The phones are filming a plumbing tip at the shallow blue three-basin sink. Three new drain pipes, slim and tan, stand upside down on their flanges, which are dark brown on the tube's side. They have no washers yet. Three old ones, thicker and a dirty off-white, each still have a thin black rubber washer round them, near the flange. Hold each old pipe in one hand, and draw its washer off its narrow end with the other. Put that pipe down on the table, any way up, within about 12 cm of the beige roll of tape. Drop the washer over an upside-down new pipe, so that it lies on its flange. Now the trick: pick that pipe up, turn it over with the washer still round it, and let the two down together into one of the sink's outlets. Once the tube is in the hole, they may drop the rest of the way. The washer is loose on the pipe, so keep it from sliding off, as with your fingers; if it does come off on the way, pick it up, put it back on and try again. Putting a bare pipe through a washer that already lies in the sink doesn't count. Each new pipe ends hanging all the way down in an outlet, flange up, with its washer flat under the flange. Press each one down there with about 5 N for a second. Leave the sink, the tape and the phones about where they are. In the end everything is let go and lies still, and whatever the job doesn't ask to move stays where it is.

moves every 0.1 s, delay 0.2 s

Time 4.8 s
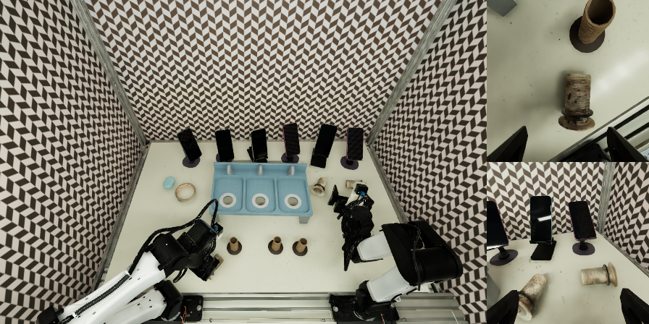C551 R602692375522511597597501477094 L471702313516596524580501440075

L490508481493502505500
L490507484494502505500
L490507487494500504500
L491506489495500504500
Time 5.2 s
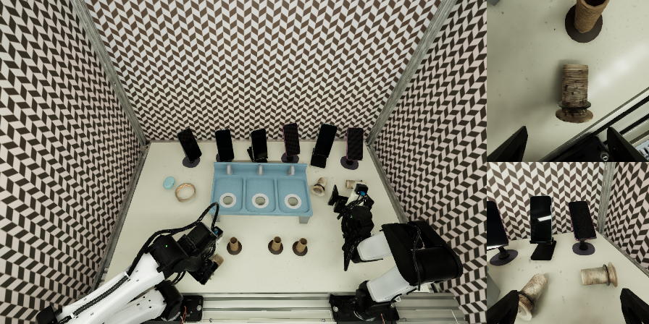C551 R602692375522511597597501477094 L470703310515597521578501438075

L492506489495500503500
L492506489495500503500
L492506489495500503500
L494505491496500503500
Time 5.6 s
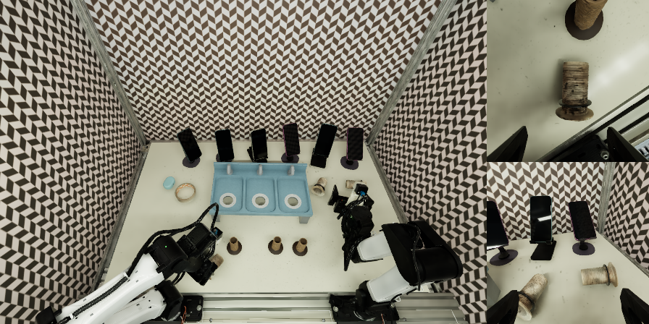C551 R602692375522511597597501477094 L469703309515597520578501438075

L496503494497500502500
L498501497
hold
hold
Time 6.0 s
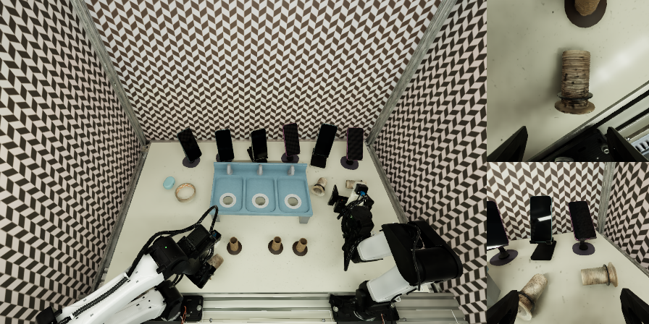C551 R602692375522511597597501477094 L468704307512598517578501438075

hold
hold
L502508500
L504516499500501500500
L506523500
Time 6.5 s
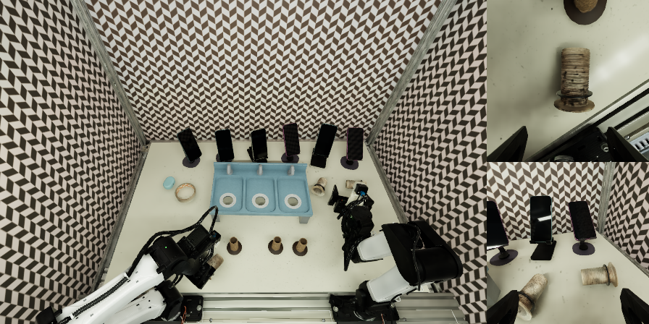C551 R602692375522511597597501477094 L468704307512598516578501438075

L508522502
L509518505502500498500
L509514507503500497500
L508511507503500497500
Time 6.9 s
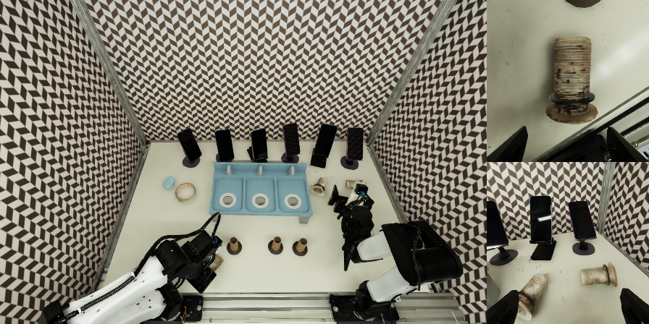C551 R602692375522511597597501477094 L468713305510599513577501437075

L507509506503501498500
L507507505502501498500
L506507505
L505507505
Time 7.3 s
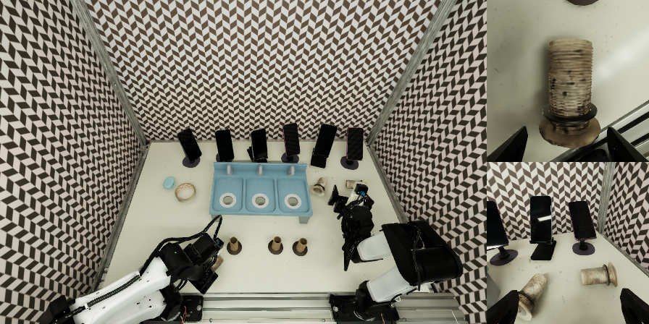C551 R602692375522511597597501477094 L469716305511598514577501436075

L505508504
L504506504
L504503504
L504501504
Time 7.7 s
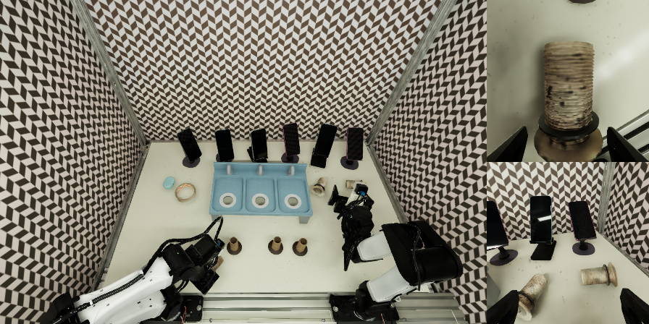C551 R602692375522511597597501477094 L469718306511598514577501436075

L504500504
L503500503
L502500502
hold
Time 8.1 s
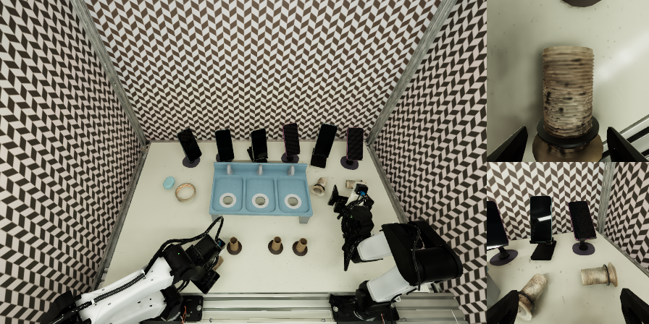C551 R602692375522511597597501477094 L470719306512598515577500436075

hold
hold
hold
R496499503499498501472 L499500500500500500463
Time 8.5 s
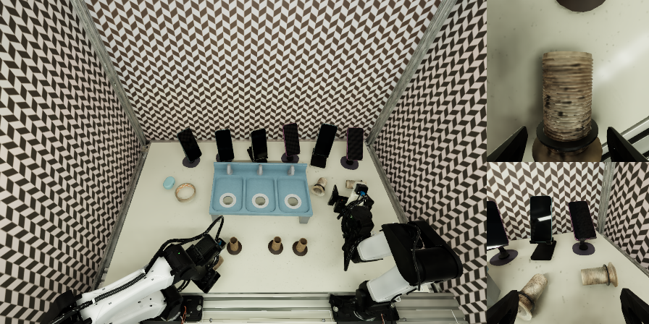C551 R602692375522511597597501477094 L470719307513598516577500436075

R491499505498497502472 L499500500500500500463
R480495510496493504485 L499500500500500500480
R471488515496490506500 L500499499500500500482
R461483516494486508500 L500489500500500500482
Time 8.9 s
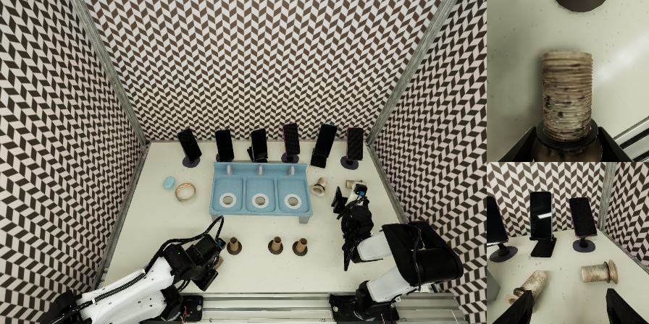C551 R601694375522514597598501478067 L470719307513598516577500436056

R457486513491485508500 L500479500500500500482
R460492506489486508500 L500464501
R464496502488488507500 L502453502
R469498498487489506500 L501448501
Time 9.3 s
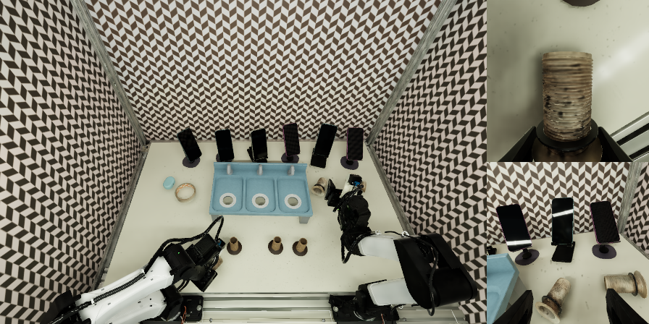C551 R590686380506518598599507492067 L470716306511598514577501436056

R478499498490492505500 L498464498
R478493496491492505500 L498466497
R475490493492492505500 L499463498499500501490
R472484492492491506500 L502457501
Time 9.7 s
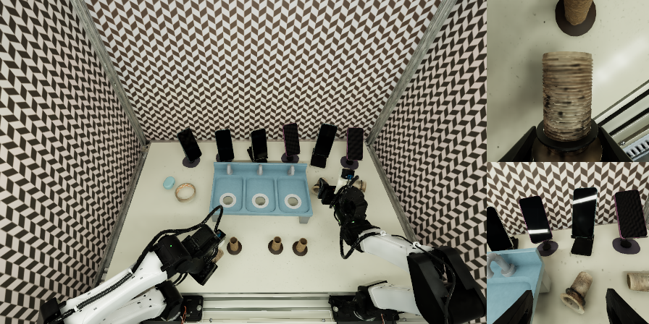C551 R583685379498527596599511500067 L471703308514598517577500436056

R470479488492490507500 L514463511504501495490
R471479484490490507500 L522475517506502492490
R475484483491491506500 L523485517505502492490
R477487482490491505500 L531487525508503488490
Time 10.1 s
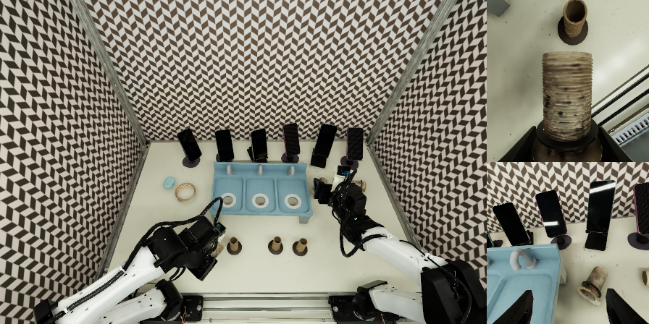C551 R576681377488533594598516507067 L473693309516597518576500436056

R478490480490491505500 L538486532512504485490
R477487480490491505500 L543486536514505482490
R474485483491490506500 L545485540515505481490
R472486486491489507500 L545486541516505481490
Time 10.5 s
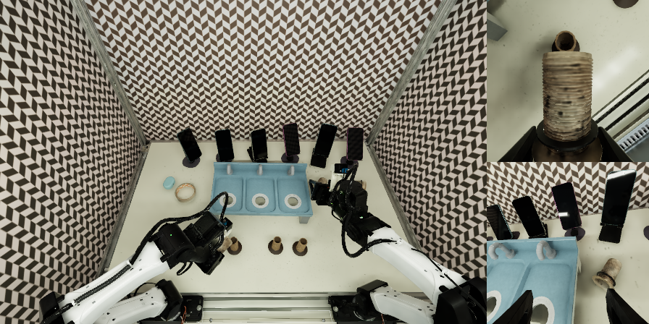C551 R569676371477541588597522515067 L481692315525594523573497432056

R473489489491490507500 L542487538515505482490
R471492491491489507500 L543486539517505482490
R469492493491489507500 L544485541518505481490
R469494495492489506500 L542485540517505482490
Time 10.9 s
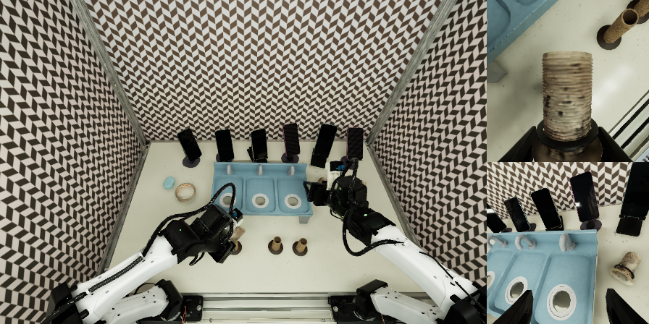C551 R562673368467546582593529522067 L492692325538587531570495428056

R467493494492488507500 L542483542519505481490
R466492493491488507500 L544480544521506480490
R470491493492489507500 L540480539520505481490
R466489492491488508500 L540477541522506480490
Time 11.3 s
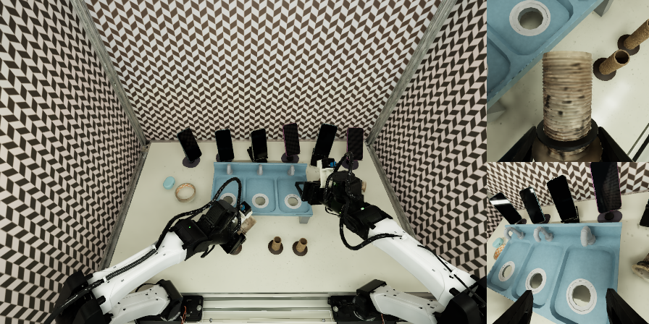C551 R555672367457550575590535528067 L500693333547580537566495425056

R465490490491487508500 L540473541524506479490
R470491491492489506500 L533472535521505481490
R471491489492489506500 L531469533522505481490
R473492488491490506500 L528465531523505481490
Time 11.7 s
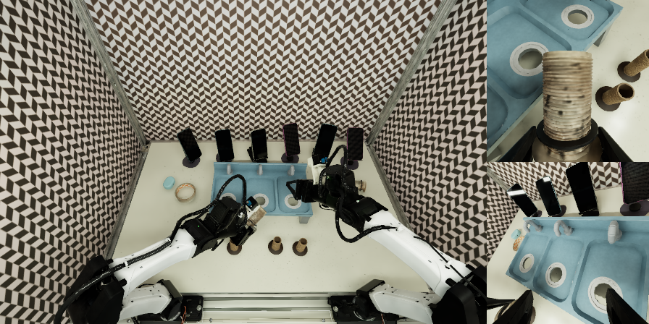C551 R545670365445553565583544534067 L510695343559567545562499421056

R472491489491490506500 L526467529522505482490
R474492489492491505500 L522468525521504484490
R478493490493492505500 L519466521520504485490
R482493490494493504500 L516466518518503486490
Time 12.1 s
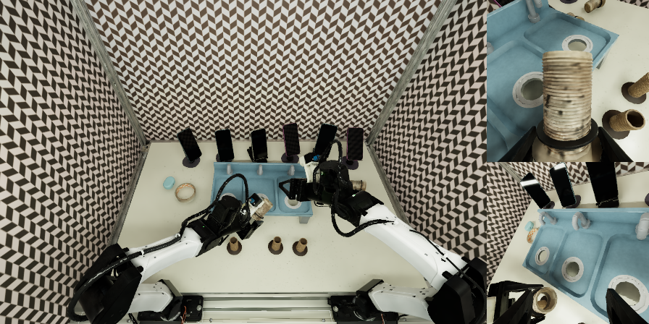C551 R539669364439554557579549537067 L515693348566555550559502419056

R484493492495494504500 L513468516516503487490
R484493492495494503500 L511471515515502488490
R486494493496494503500 L510474513513502489490
R486494493496495503500 L509474511513502490490
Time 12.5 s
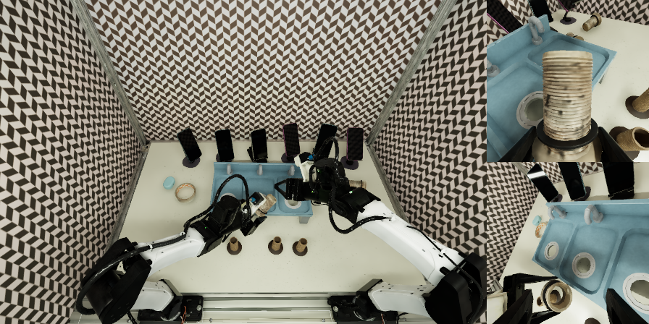C551 R535668362434555551575554538067 L518690352571545553557507418056

R486494493496495503500 L509474511513502490490
R488493494497496502500 L507474510512502491490
R490493496498496502500 L506476509510501492490
R493494497499497501500 L505477507508501493490
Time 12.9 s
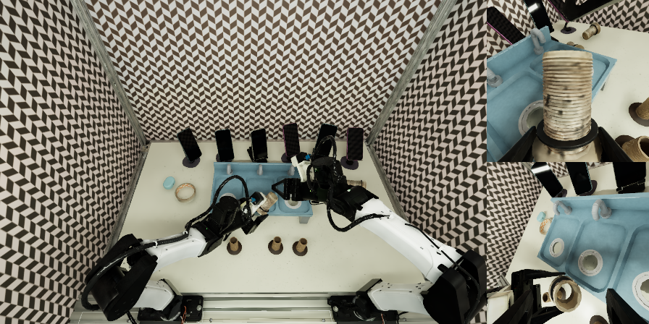C551 R533668360432556547573556538067 L519689353574539555556510418056

R494495497 L505478506507501493490
R494495497 L504480506507501494490
R494495498 L504480506507500494490
R495495498 L504482506506500495490
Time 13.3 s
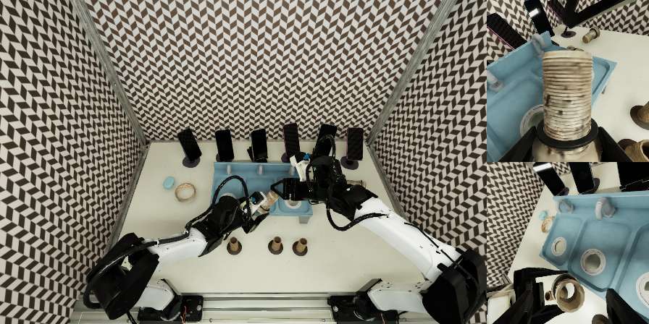C551 R532667360431556546572557539067 L520688354575537555555511417056

R497498499 L503486504504500496490
L502490503503500497490
L501493502
L501495502
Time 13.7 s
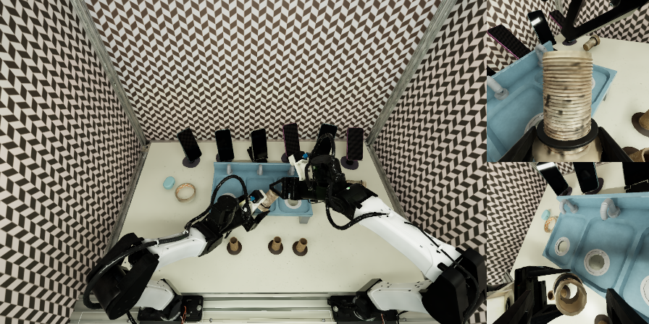C551 R531666360430556545571558540067 L520685355576532556556512418056

L501497501
hold
hold
R495506498500500501500
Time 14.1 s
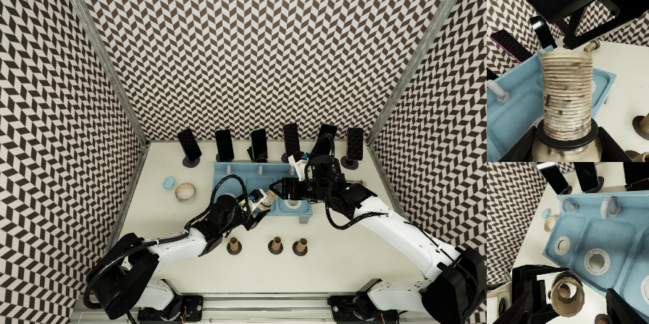C551 R531666360430556544571558540067 L520684355577530557556512418056

R490512496
R485522494499500501500
R485530495
R487531498499502500500
R490524501500503501500
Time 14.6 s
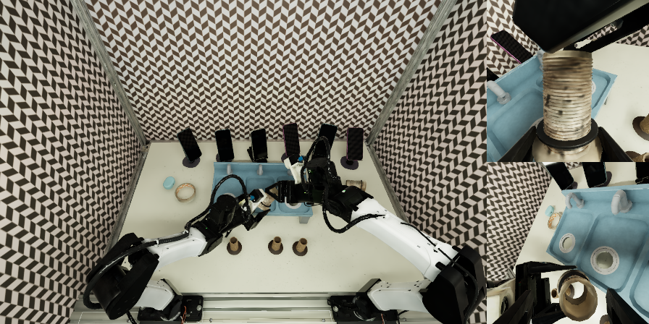C551 R527669357428555541569559541067 L521684355577530557556512418056

R492516503501504502500
R496510504502504501500 L499502499
R498510504502504501500
R499511504502504500500
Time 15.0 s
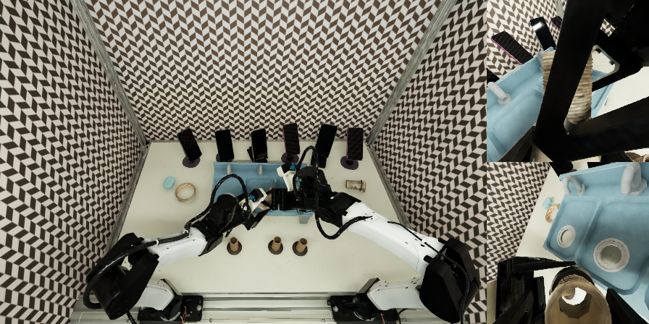C551 R523676355428557539569560540067 L521683355577530557556512418056

R499514502501503500500
R498515501501503499500
R499515501501503499500
R499514501501503499500
